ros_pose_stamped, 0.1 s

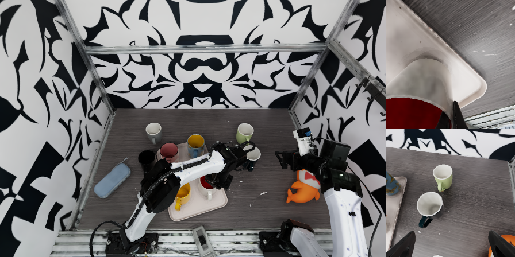R 274 -313 249, 77 21 -60, 25 -97 -2, 94. L 205 -41 79, -2 3 -100, -50 -86 -1, 6. Camera -119 64 893, 62 -1 -78, -1 -100 0
right_pose: {position: {x: 0.2742, y: -0.3132, z: 0.2491}, orientation: {x: -0.887, y: -0.106, z: -0.445, w: 0.065}}
right_gripper: {position: 0.0936}
left_pose: {position: {x: 0.2053, y: -0.0409, z: 0.0791}, orientation: {x: -0.965, y: 0.261, z: 0.015, w: 0.012}}
left_gripper: {position: 0.0062}

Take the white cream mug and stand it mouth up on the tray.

right_gripper: {position: 0.0940}
left_pose: {position: {x: 0.2065, y: -0.0443, z: 0.0820}, orientation: {x: -0.965, y: 0.261, z: 0.011, w: 0.008}}
left_gripper: {position: 0.0000}
